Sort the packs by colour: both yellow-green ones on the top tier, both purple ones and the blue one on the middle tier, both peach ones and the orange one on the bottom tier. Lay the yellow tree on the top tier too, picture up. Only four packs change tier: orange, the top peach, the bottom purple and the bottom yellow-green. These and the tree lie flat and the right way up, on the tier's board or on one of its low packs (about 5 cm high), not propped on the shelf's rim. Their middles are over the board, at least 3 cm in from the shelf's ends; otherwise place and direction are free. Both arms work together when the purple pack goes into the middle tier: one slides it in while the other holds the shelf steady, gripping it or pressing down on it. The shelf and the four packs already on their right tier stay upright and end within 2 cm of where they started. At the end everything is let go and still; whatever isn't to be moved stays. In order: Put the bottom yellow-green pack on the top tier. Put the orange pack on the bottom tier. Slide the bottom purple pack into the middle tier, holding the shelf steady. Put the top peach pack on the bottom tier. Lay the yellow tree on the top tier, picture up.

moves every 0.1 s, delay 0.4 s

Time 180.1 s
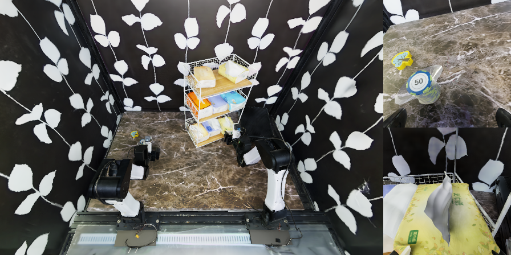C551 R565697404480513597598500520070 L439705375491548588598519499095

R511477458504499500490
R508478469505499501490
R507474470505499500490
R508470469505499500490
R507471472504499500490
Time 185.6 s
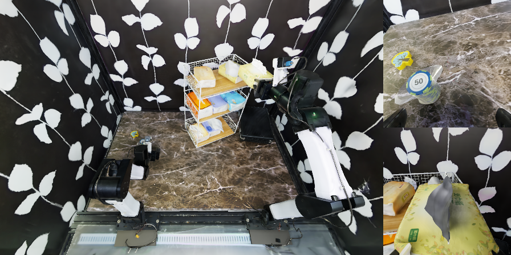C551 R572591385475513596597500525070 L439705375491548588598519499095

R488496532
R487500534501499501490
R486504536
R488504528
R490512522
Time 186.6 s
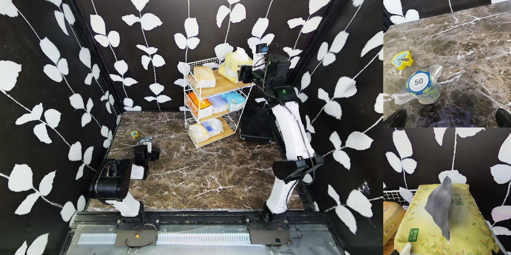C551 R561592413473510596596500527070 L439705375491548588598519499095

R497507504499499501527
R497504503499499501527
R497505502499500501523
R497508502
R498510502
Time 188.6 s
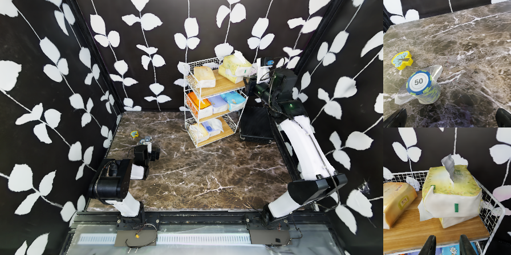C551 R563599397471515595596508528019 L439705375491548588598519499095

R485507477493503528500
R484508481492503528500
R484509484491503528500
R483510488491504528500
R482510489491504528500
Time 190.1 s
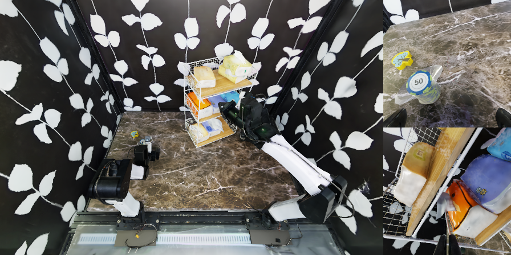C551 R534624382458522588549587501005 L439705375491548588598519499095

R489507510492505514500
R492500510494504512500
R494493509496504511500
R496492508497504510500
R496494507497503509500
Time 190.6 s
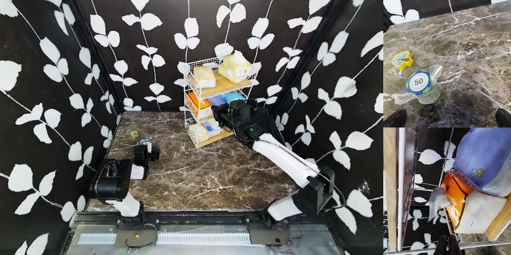C551 R527631385457526587530594486005 L439705375491548588598519499095

R497495506498503506500
R496496506498503506500
R496495506498502506500
R497494505499502505500
R499494504500502503500
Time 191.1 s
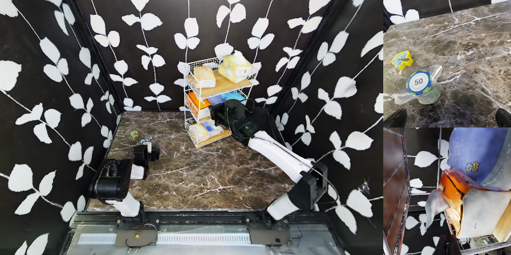C551 R525633388458527586518596479005 L439705375491548588598519499095

R500493502
R500492502
R500492502
R500492502
R500494501
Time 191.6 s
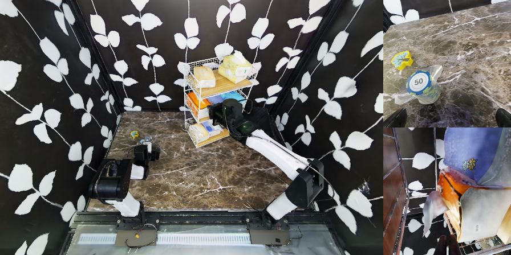C551 R523634390458528586513596475005 L439705375491548588598519499095

R500498500
hold
hold
hold
hold
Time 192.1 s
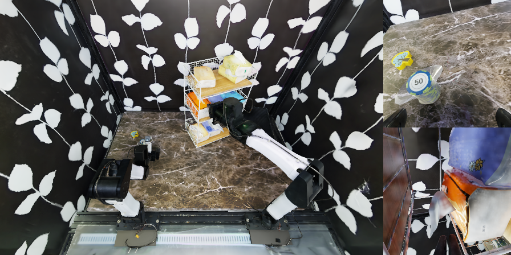C551 R523632390458526587511596476005 L439705375491548588598519499095

hold
R498502506
R495502511
R491503521
R490503526
R494502519
R497505513
R500506509
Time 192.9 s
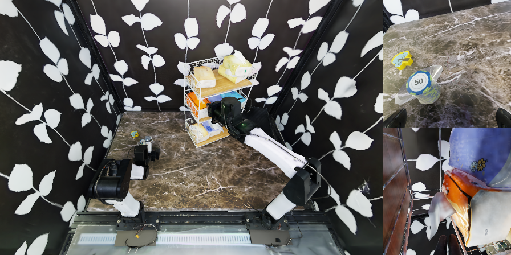C551 R522632392459526587511596476005 L439705375491548588598519499095

R500510507
R501514505
R501514503
R502516502
R503512502
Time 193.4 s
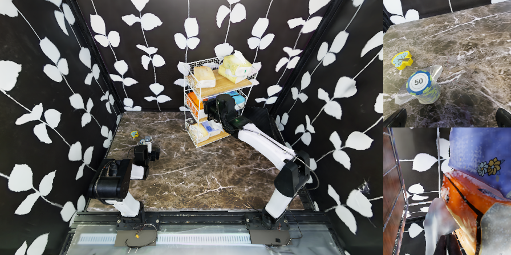C551 R518635398459527587512596475005 L439705375491548587598519499095

R503510502
R503512501
R503515501
R503518500
R504518500
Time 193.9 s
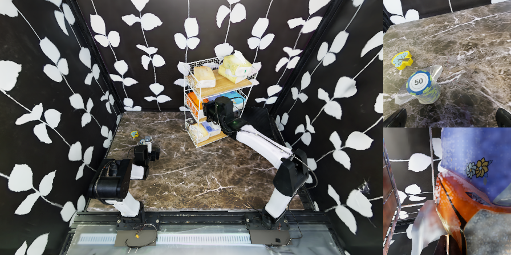C551 R518638399459527587511596476005 L439705375491548587598519499095

R504518499497499497500
R504518499496499497500
R504518499496499497500
R504518499496499497500
R504518499496499497500
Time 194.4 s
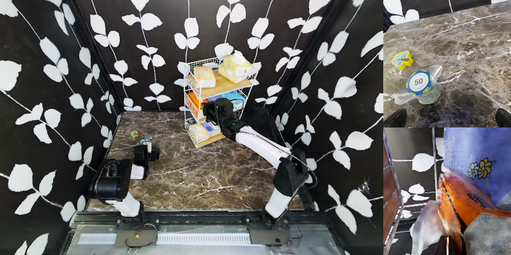C551 R517638400458523588509597479005 L439705375491548587598519499095

R504517499496499497500
R504517498496500496500
R504516498495500496500
R504515498495501496500
R504515499495501496500
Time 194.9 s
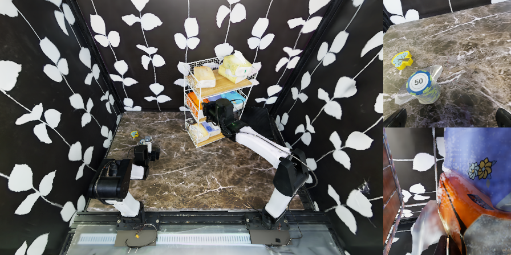C551 R517638400457521588508598480004 L439705375491548587598519499095

R504514499495501496500
R503514499495501497500
R503514499496501497500
R503514499496501497500
R506513495496501497500
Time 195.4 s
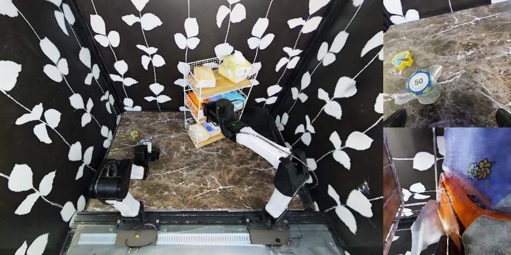C551 R517639400457521588509598481004 L439705375491548587598519499095

R510513492496501497500
R513513486496501497500
R513513482496501497500
R513513479496500497500
R512513478496500497500
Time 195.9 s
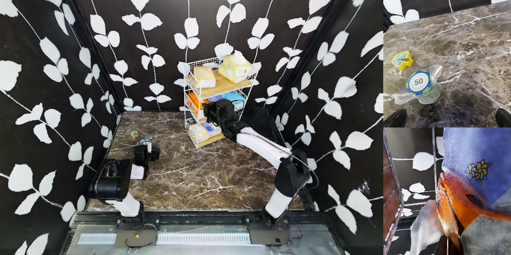C551 R518639399457521588509598481004 L439705375491548587598519499095

R511512477496500498500
R511510477496501498500
R509506480496501498500
R507502483496501498500
R505488487496501498500
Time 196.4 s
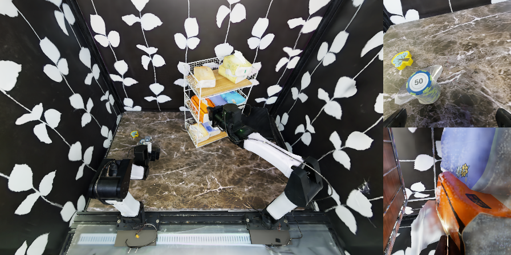C551 R524638391457521588509598481004 L439705375491548587598519499095

R503473490
R501465492
R500460493
R498461496505500504500
R496462498508500506500
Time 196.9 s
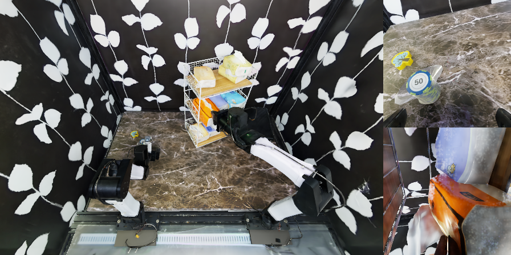C551 R529639385458527587512596476004 L439705375491548587598519499095

R495463499518494488500
R495462500527487470500
R495462500535481453500
R495463500539478443500
R495464500541476437500
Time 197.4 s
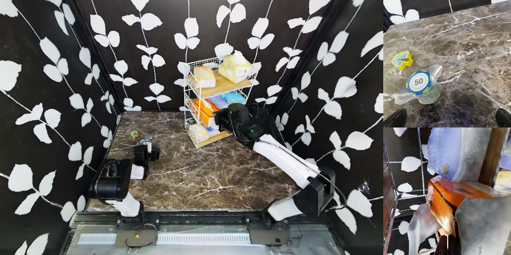C551 R530639383461536584519593469004 L439705375491548587598519499095

R495465500542476434500
R495465500542476434540
R495466500542476435540
R496468500532483455540
R496469501523490475540
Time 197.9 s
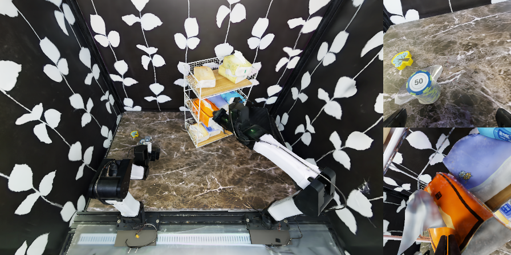C551 R530638383460536585574566507004 L439705375491548587598519499095

R495467502516495491540
R495465502514498500524
R495462503513499504509
R495461504513500507500
R494461503512500508500
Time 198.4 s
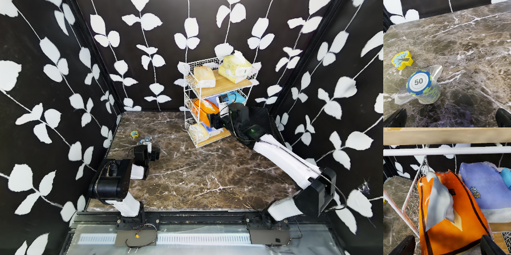C551 R530638382460537584591503542079 L439705375491548587598519499095

R494463503511500509500
R495467502509500508500
R497476502507500506500
R499485500504500504500
R500492499502500503500
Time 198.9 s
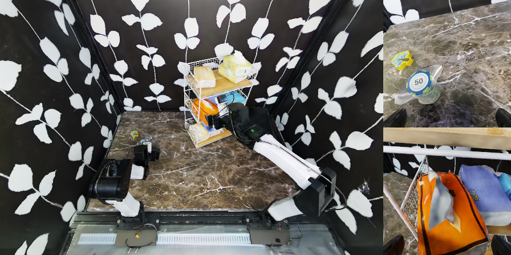C551 R530637383460535585590497543095 L439705375491548587598519499095

R500496499
hold
hold
R500503499
R500502499
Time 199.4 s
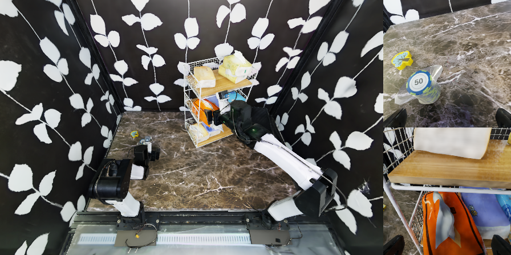C551 R529629384459526587590499543095 L439705375491548587598519499095

R500503499
R500503499
R500503500
R500503500
R500503500
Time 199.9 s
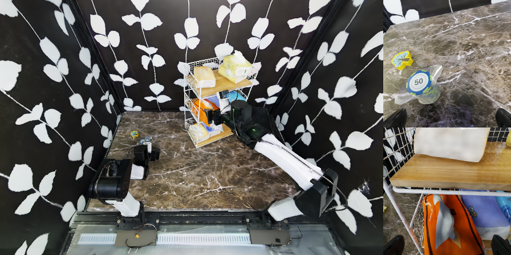C551 R529629383458526587590500543095 L439705375491548587598519499095

R500503500
R500503500
R500503500
R500503501499497499500
R501503503499495499500
R501504506500491499500
R502503508500488499500
R501504509500485498500
R498504509501483498500
R495507507500485498500
R493512507499487497500
R492523505497491496500
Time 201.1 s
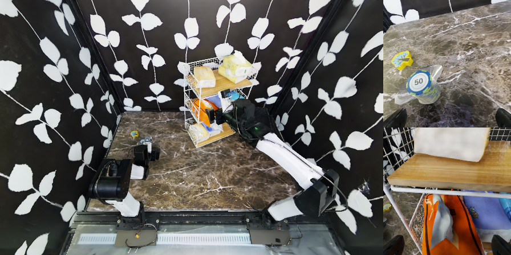C551 R530629384452526584587501549095 L439705375491548587598519499095

R494530505496494495500
R496532504495496495500
R498536505495498494500
R499536506495499494500
R499534506495499495500
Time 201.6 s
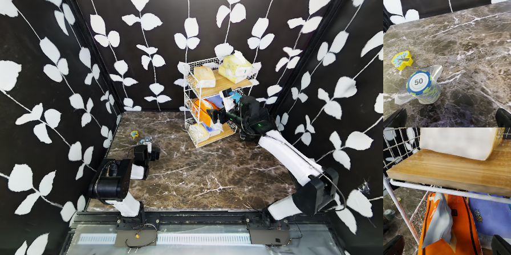C551 R530630386441527576580501560095 L439705375491548587598519499095

R499530506496499495500
R500527506496499496500
R500524506497499496500
R500526506497499496500
R500529506496499496500
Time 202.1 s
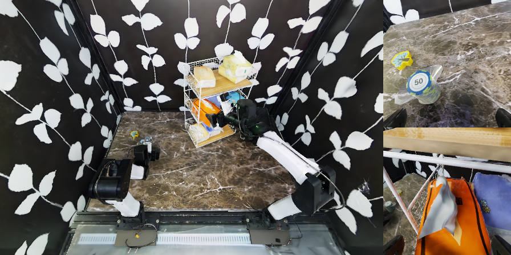C551 R530637385441532574578501562095 L439705375491548587598519499095

R500531505496500497500
R500532505495500497500
R500532505494500496500
R500529504494500496500
R500523504496500497500
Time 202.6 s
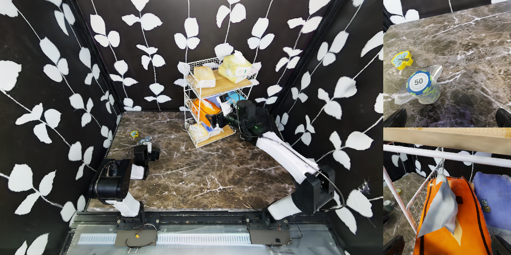C551 R530638385441531574578500562095 L439705375491548587598519499095

R501520504496500497500
R501519504497500497500
R500516504497500498500
R501515504497500498500
R501511503
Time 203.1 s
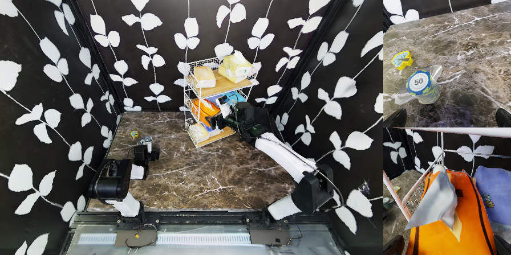C551 R530642385441534574578500562095 L439705375491548587598519499095

R501505502
hold
hold
hold
R500500500500499500460
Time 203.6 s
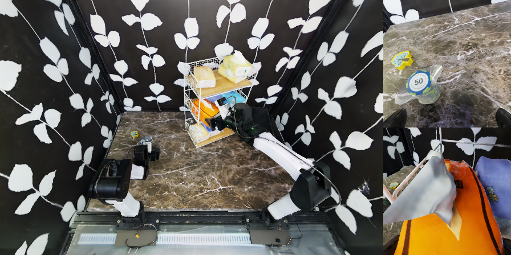C551 R530646387442537573578501562095 L439705375491548587598519499095

R500500500500500500460
R500500500500500500460
R500500500500500500460
R500500500500500500460
R500500500500500500460
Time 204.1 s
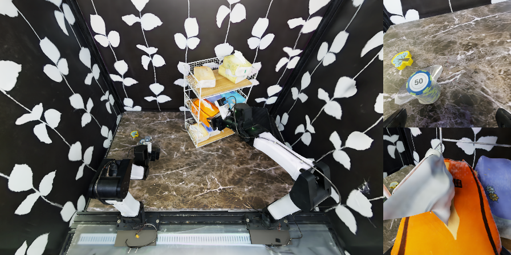C551 R530646387442537573578500562077 L439705375491548587598519499095

R501495497
R502489495
R510488486
R518486477
R526486466
R531486460
R527485462
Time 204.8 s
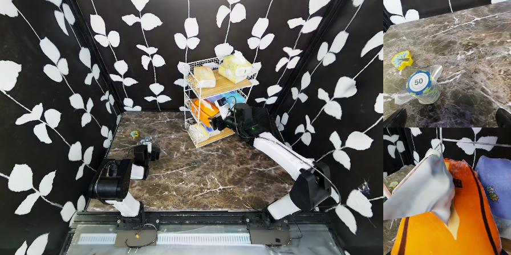C551 R530646386442537572578500563075 L439705375491548587598519499095

R526485463503499501490
R525485463503499502490
R526485461504499502490
R518485471504499502490
R518486471504499502490
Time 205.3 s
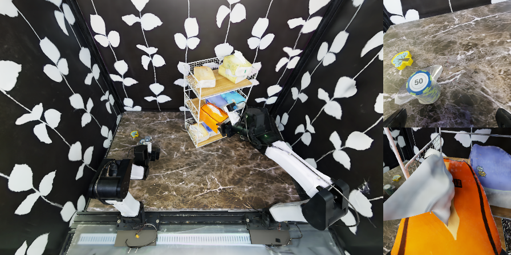C551 R540646375443540572579501562075 L439705375491548587598519499095

R521489471504499502490
R519489474505499501490
R519495481506500502490
R518502490507501502490
R520516500506504502490
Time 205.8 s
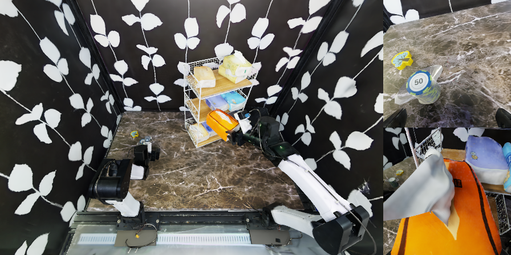C551 R550646363444541572579502561075 L439705375491548587598519499095

R519517508507506501490
R516512513510506502490
R516507517513506502490
R518506520514507502490
R518507521514507502490
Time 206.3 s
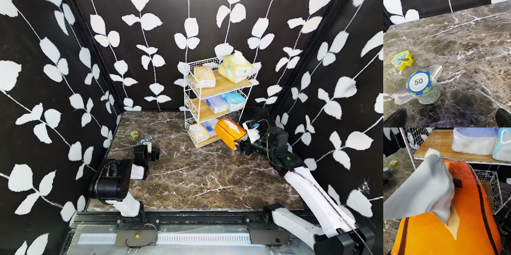C551 R560656357448545573583504556075 L439705375491548587598519499095

R511496518514505502490
R512496519513505501490
R514497521514506501490
R518505522513508501490
R514501518512507501490
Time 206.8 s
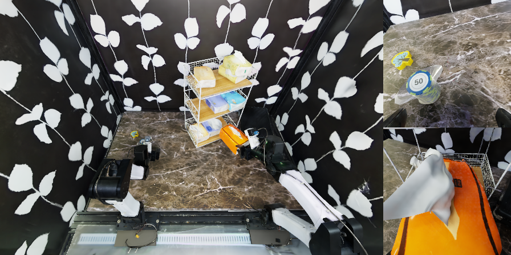C551 R568673361456547577588505548075 L439705375491548587598519499095

R512495518513506501490
R512488519514506501490
R513489519514506501490
R511491516512506501490
R509488515512505501490
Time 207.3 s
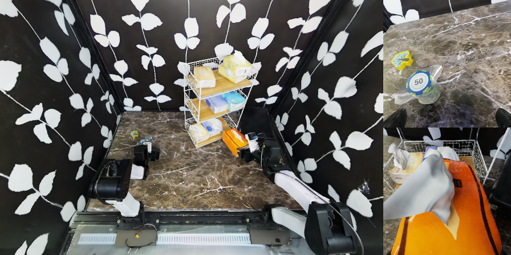C551 R573684364462547579591504542075 L439705375491548587598519499095

R508485515512504501490
R506481513511504501490
R505481512511503501490
R505483511510503501490
R505487511509503501490
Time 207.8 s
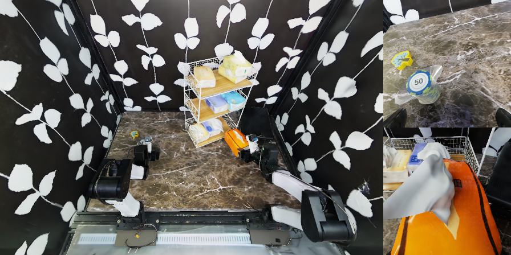C551 R576690367466545583593503537075 L439705375491548587598519499095

R506488510508503501490
R506487510509503501490
R505483509509503501490
R503481509509502501490
R502480508509502501490
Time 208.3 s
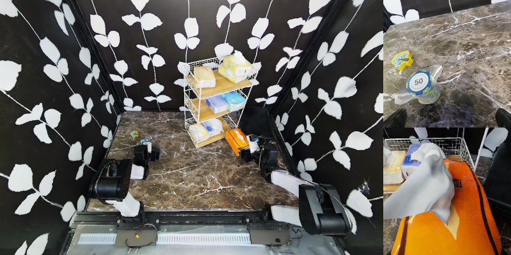C551 R578692369468544584594502535075 L439705375491548587598519499095

R502480508509502501490
R502480508509502502490
R502481507508502502490
R501483506507502501490
R501487504505501501490
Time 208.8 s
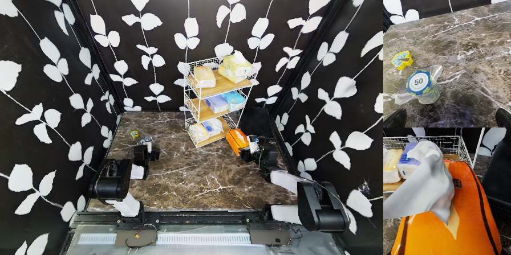C551 R579693369469543585594501534075 L439705375491548587598519499095

R501490503504501500490
R500492502
R500494501
R499497500
hold
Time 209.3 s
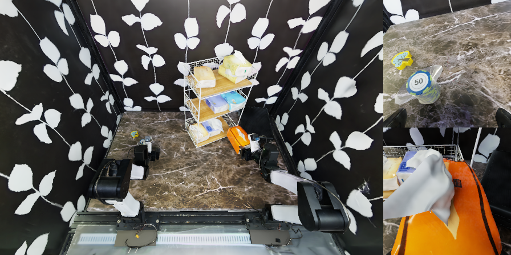C551 R579690371470539587595501532075 L439705375491548587598519499095

hold
hold
hold
R497501506
R494501512
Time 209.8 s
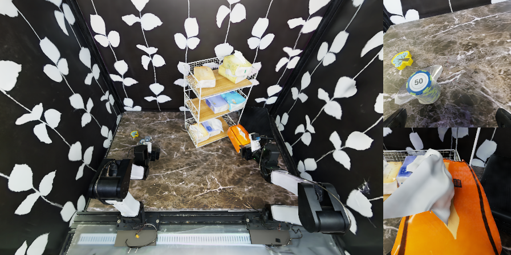C551 R580688371471536588595500532075 L439705375491548587598519499095

R488500525
R482498537
R483495538
R483494539
R483496540501501500490
R483498540
R482499541
R482502541499501499490
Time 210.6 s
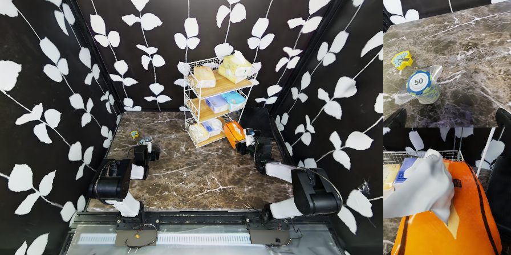C551 R574689381470538587595500533075 L439705375491548587598519499095

R488510536
R495518530497501499490
R500526518493501498490
R501527513491501498490
R500524509490501497490
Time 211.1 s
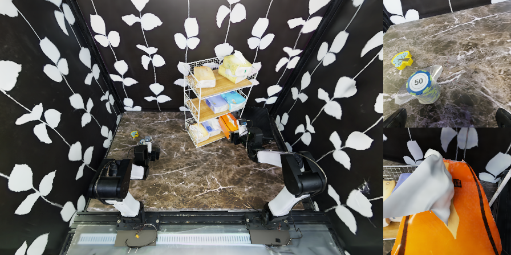C551 R567687397470536588594499533075 L439705375491548587598519499095

R500528507487500496490
R499530504486500496490
R500529502487500496490
R500524500490500496490
R501519500492500497490
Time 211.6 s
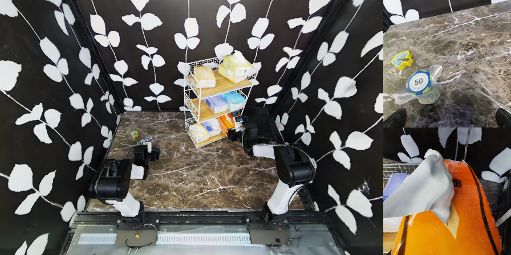C551 R566692403471541587595500532074 L439705375491548587598519499095

R500515500494500497514
R499512501496499498514
R499510501497499498513
R499512500496499498500
R499515498495499498500
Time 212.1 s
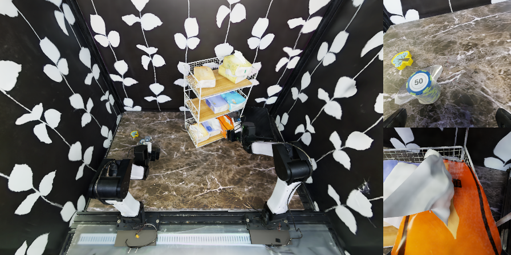C551 R566697404473549583595501531075 L439705375491548587598519499095

R500515496495499498500
R500506494496499499500
R501495494497500499500
R502484491
R503473489
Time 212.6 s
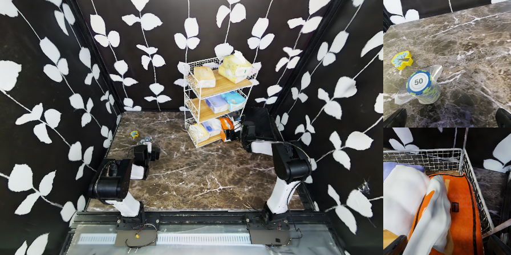C551 R566697405473549583595500531088 L439705375491548587598519499095

R505469484
R506473481
R507486479
R507498478
R506500481
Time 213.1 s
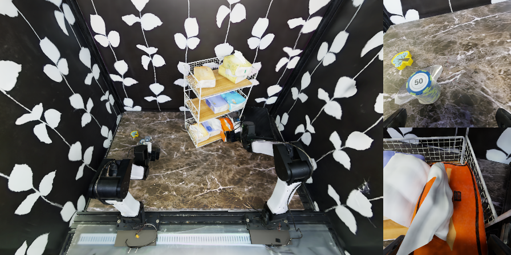C551 R567697402473554580595500532088 L439705375491548587598519499095

R506497484
R506494486
R506493486
R506494486
R505493488
